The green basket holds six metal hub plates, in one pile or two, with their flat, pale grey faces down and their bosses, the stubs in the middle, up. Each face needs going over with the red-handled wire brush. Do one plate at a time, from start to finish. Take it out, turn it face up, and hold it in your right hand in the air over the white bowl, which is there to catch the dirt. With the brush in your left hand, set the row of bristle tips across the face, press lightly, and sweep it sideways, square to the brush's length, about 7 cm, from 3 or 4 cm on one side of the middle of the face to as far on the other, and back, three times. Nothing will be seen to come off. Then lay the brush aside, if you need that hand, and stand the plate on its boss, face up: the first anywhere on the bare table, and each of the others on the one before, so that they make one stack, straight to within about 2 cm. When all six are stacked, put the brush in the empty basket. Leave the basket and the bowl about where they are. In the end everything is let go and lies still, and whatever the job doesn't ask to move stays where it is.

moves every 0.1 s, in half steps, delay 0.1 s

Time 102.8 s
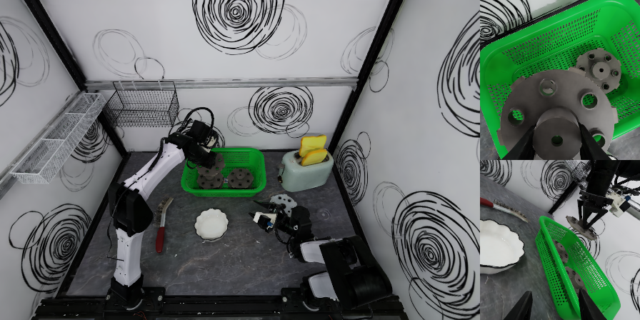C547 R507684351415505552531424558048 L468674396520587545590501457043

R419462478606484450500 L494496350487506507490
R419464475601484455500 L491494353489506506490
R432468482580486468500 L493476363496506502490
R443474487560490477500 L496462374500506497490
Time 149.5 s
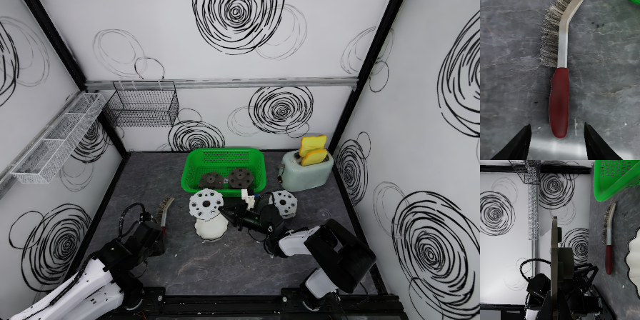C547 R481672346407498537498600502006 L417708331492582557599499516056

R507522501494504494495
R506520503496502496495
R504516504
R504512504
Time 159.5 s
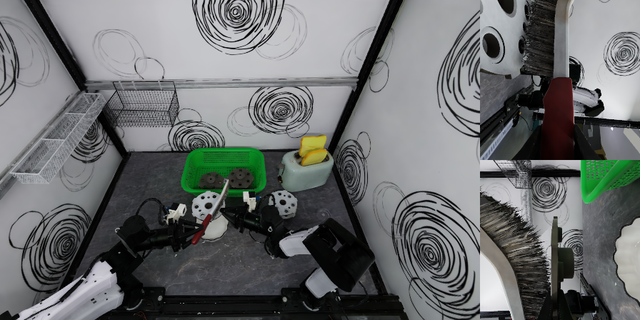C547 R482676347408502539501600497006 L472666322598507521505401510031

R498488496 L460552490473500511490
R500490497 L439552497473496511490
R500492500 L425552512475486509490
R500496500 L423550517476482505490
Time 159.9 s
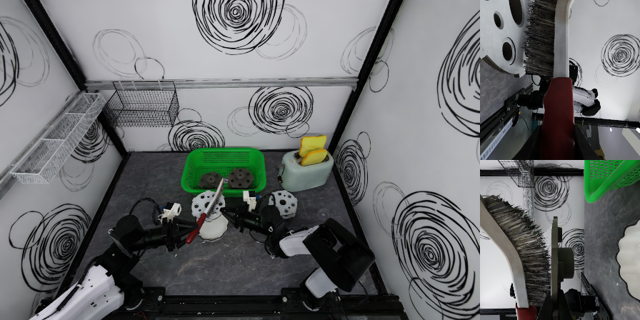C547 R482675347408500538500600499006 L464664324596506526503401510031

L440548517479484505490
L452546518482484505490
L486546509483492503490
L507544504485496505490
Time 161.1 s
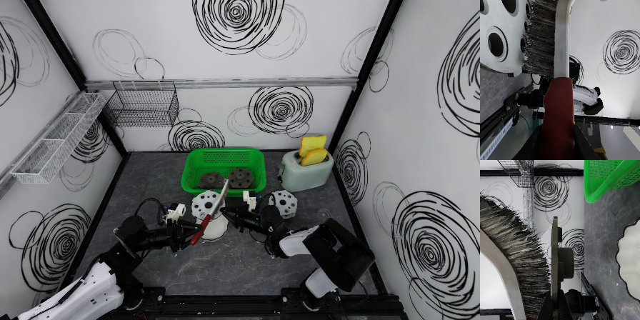C547 R482675347408501539500600498006 L472665322598506520504400509031

R499496499 L490552487476504513490
R496496493 L462552491475500512490
R498496496 L439554497473494511490
R501496499 L424550513476486508490
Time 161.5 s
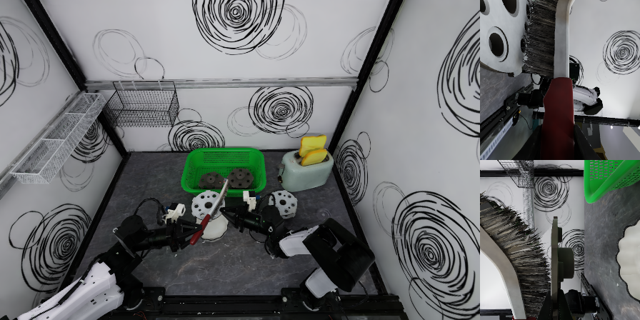C547 R482675347408501538500600499006 L469665322598506521504401509031

L421548519476482505490
L440548517479484505490
R501504501 L455546515480486503490
R501504501 L486546506483494503490
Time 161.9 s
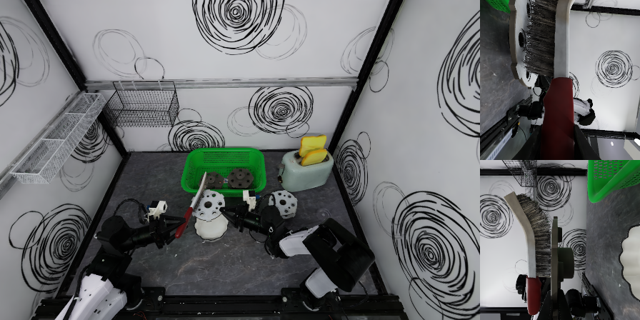C547 R482674346408499538499600500006 L457663327594505535502400510031

R501504501 L507544504485496505490
L539542493487506505490
L562542484487512505490
L575542480489516506490
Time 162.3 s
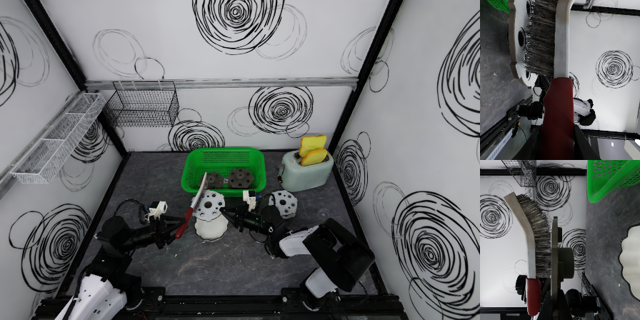C547 R482674346408500538500600499006 L461664325595506530503401510031

L573544479487516507490
L546540492489508506490
L531542494486506509490
R500494500 L524546490485506510490
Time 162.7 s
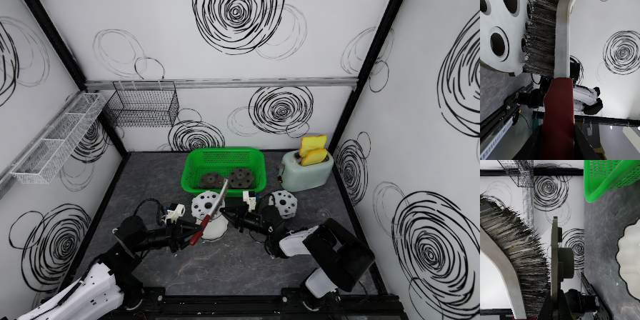C547 R482675346408501538500600498006 L471665321598506519504401510031

R500494500 L507548490480504512490
R500494497 L490552487478504512490
R497494494 L462550491476500510490
R498494496 L439550497475494509490
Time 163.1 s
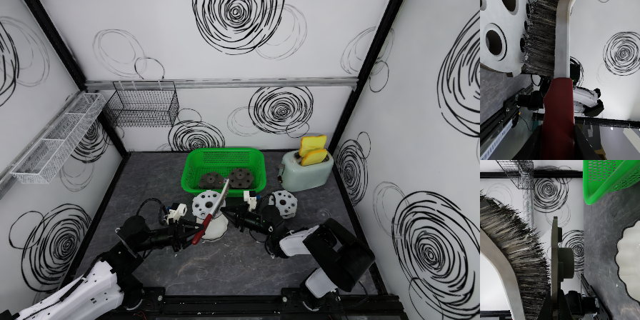C547 R482675347408501538500600498006 L471665322598506520504401510031

R500496500 L424550513475486509490
L423550520478482506490
R500504503 L438546518482484505490
R500506503 L455544515483486503490
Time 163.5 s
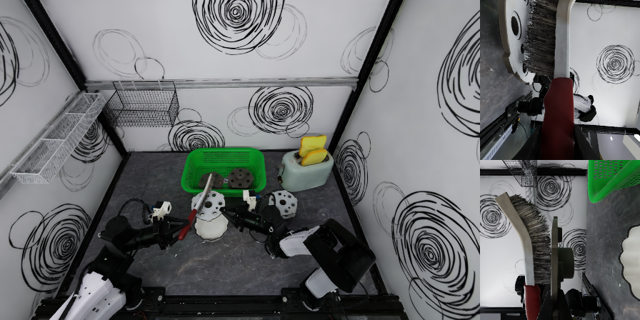C547 R482674346408499538499600500006 L458663327594505533502400510031

R500506503 L482540505487494505490
R500506503 L501534499492500503490
R500506500 L510508493494504503490
R500506500 L513480493497504503490
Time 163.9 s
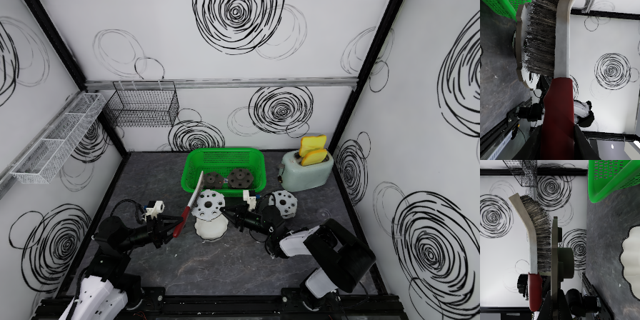C547 R482674346408499538499600500006 L456663327594505535502400509031

R500506500 L511448494503504503490
R500506500 L511422497510504501490
R500506500 L507446501508502500490
R500506500 L503486503
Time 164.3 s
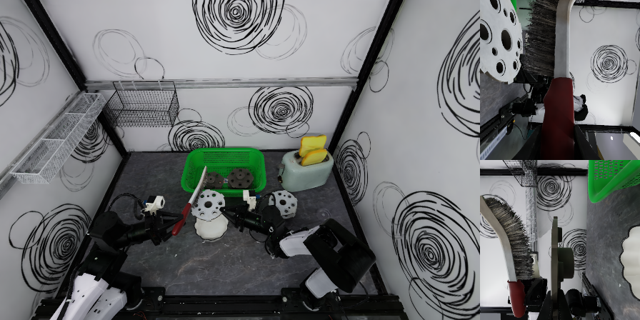C547 R482674346408499538499600500006 L458651325595502531501400504031

R500506500 L500516506496498504490
R500506500 L500520506494498503490
R500506500 L500520506494496503490
R500506500 L500518506
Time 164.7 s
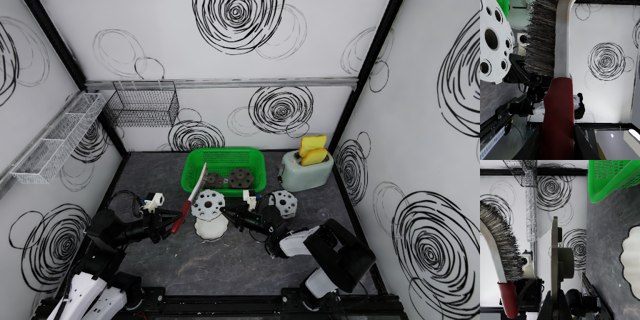C547 R482674346408499538499600500006 L458650325595502531501400504031

R499506501 L500518506
R500506500 L499516504
R500506500 L499514504
R500506500 L500512503
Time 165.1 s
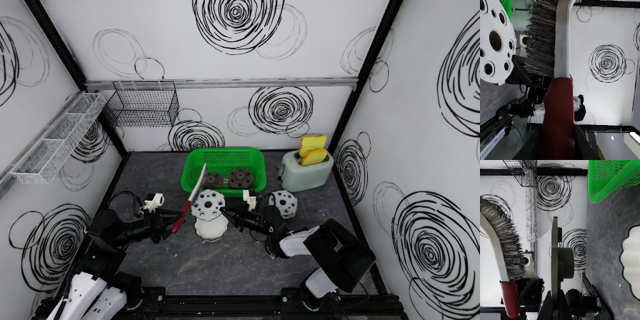C547 R482674346408499538499600500006 L458652326595503532501400505031

R500506500 L500508500
R500506500
R500506500
R500506500
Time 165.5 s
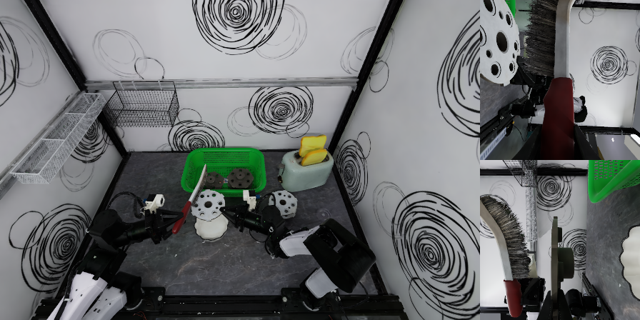C547 R482674346408499538499600500006 L458653326594504533502400506031

R500506500
R500504500 L495504487499502501490
R500504500 L491512475496500504490
L480514472503492511490
L473516477512484517490
L463530509523470531490
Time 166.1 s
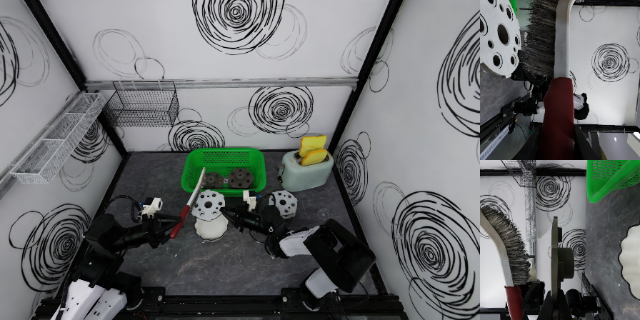C547 R482674346408500538500600500006 L456654322594505533504400504031

L458536541535458542490
R521506501 L450556552531456554490
R542508502499500499495 L442570549527456564490
R575514505497502497495 L432580537516460570490
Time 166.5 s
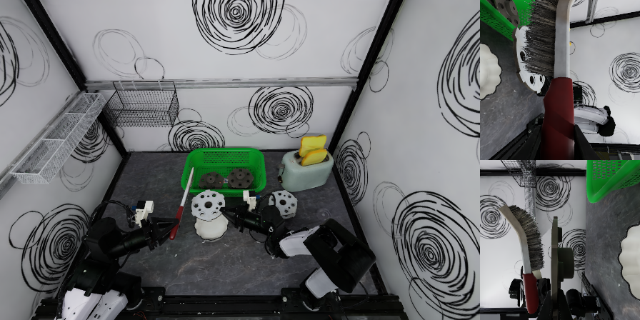C547 R483675347408501538500600499006 L450665328582521553528404495031

R599510509499506499495 L426586529509462572490
R608506509500508500495 L420586520502464574490
R605508506500506500495 L415586516499466574490
R600514499499502499495 L415580513496468574490
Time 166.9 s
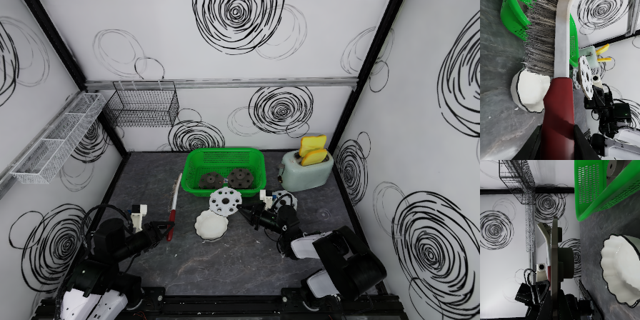C547 R499677352412502548501600497006 L441678332562543565556417501031

R599516498498502496495 L414578512495470575490
R598516499500502497495 L418578513492474575490
R595518499500502497495 L417580517490474577490
R596528501497502494495 L420582520489478578490
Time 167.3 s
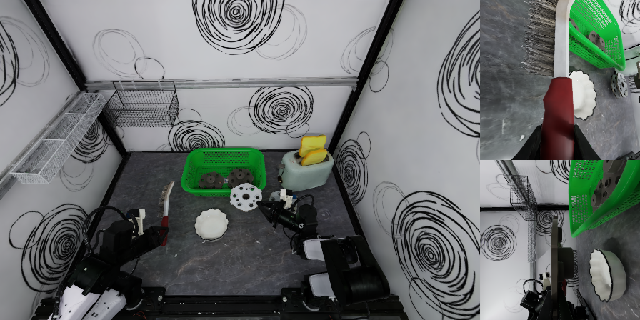C547 R520679357418503558501600497006 L430692333533565569583446511031

R595536502496504493495 L423580520488482579490
R595542505494506494495 L431568526488490577490
R592546508493508496495 L438556533492494572490
R592548513493510496495 L458556538498498554490
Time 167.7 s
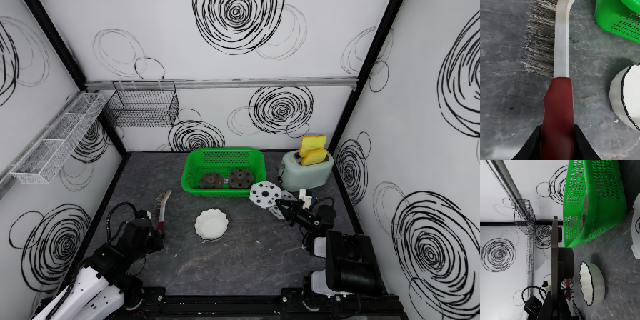C547 R538684360426506567504600495006 L421706335504580560597483517031

R592542519498512493495 L473560540505498535490
R577538518497512494495 L482556533505498518490
R563542513494510497495 L488546527506496508490
R528532499493502502495 L489528520507494504490
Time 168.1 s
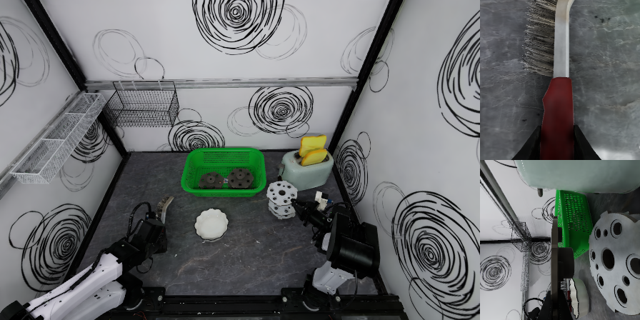C547 R554690365436510576507600493006 L418719337493583556599499514031

R507522493494496503495 L486522512504492504490
R496510490497492503495 L486510509503492503490
R494508489497492503495 L486504506503492503490
R494510489494492506495 L487500505503492503517
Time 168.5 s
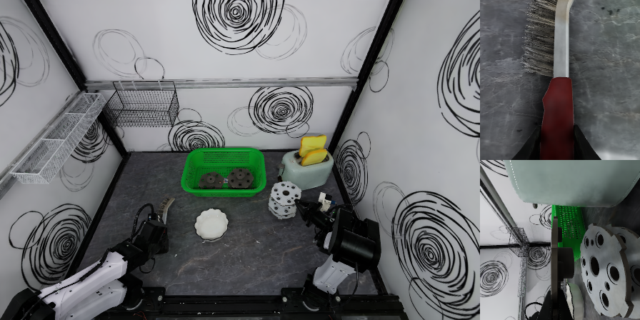C547 R555691365437510577508599493006 L417722338492582557599500515031

R494510489494492506495 L489502500500492503518
R493510490494492506495 L489502500500492503516
R494506492496494504495 L487504496497492503500
R497502494497496503495 L489504495497494503500
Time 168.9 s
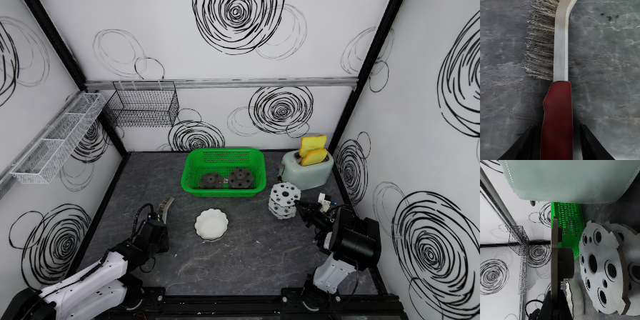C547 R555692365435510576507599492006 L417721339492581558599499515047

R498502496 L491504495499494501500
L493504496
L491490486492498503500
L490476476486500506500
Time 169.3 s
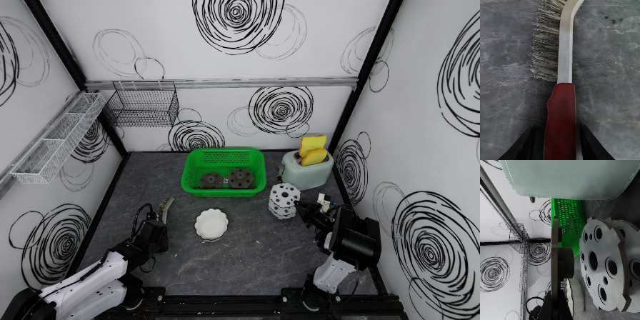C547 R555692364434510575506600492006 L416721339489581558598501517047

L509438503485506505500
L529402536487510502500
L555394575487518499517
L571412590480526500517
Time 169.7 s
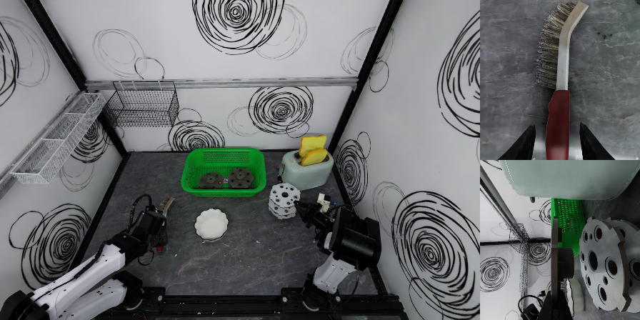C547 R555692364434510575506600492006 L419707345489583555599502516055

L580430596475532501509
L584436600476534499500
L587434603479538496500
L589438604480540495500
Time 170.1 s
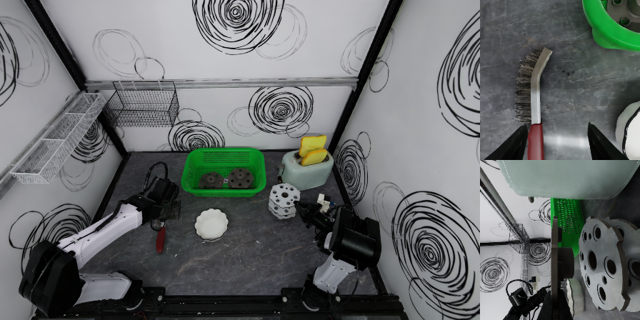C547 R555693364434510574506599492006 L431696364494588547600505504063

L590456605480542495500
L593472608482546496500
L594502610482548496500
L594524610483550498500
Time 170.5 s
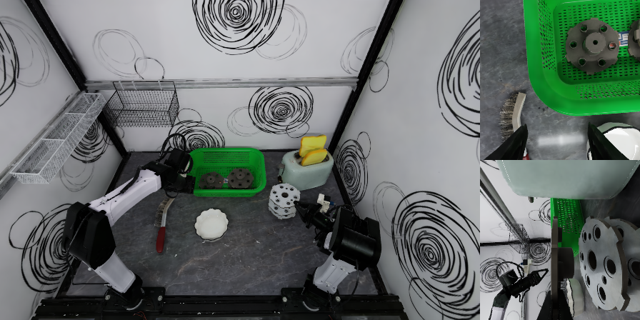C547 R555693364434510574506599491006 L445689385503590543599503486063

L587548600486548497500
L583560593486544497500
L567556572489536497500
L555548561493528496500
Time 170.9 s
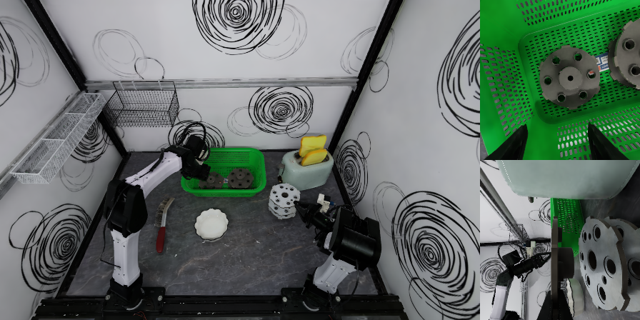C547 R555693364434510574506599491006 L458698404509593537595503469063

L535528528494520497500
L521512509496514496500
L514502497496510496500
L514500497497508494500
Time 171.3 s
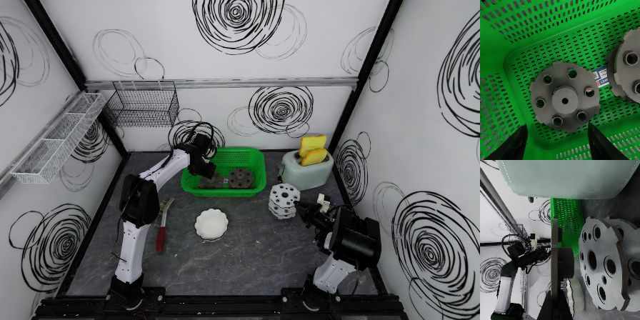C547 R555693364434510574506599491006 L460702408510593535593503464063

L513500498497508494500
L513500498497508494500
L511500500498506496500
L508502500
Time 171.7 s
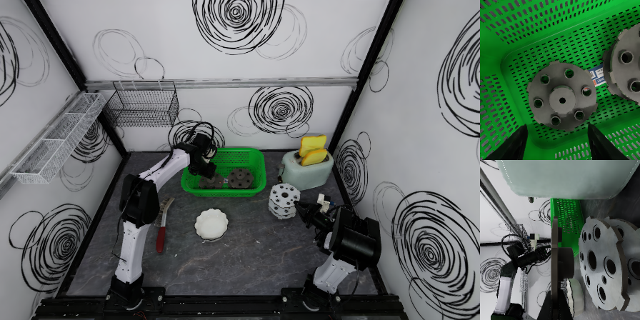C547 R555693364434510575506599491006 L461701407513593535592501462063

L504506498
L501506499
L500504500
hold
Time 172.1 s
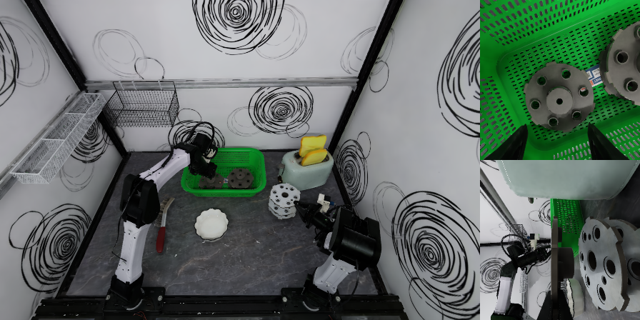C547 R555693364434510575506599491006 L462702407514593534592501461063

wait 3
R500502500501500499495
R501506501506500497495
R501516501506500497495
R501526501506500497495
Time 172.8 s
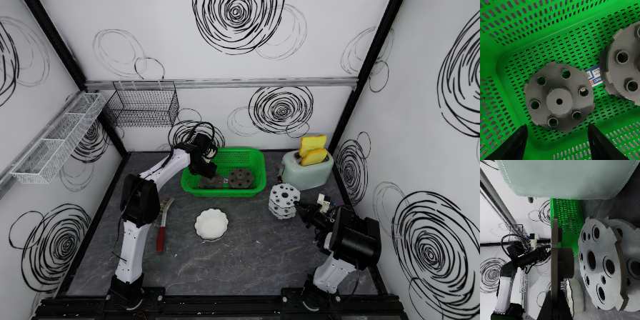C547 R555694364434510575506599492006 L462702407514593534592501461063

R501530501503500500495
R503528500503500500495
R501524499500502503495
R503524497496502504495
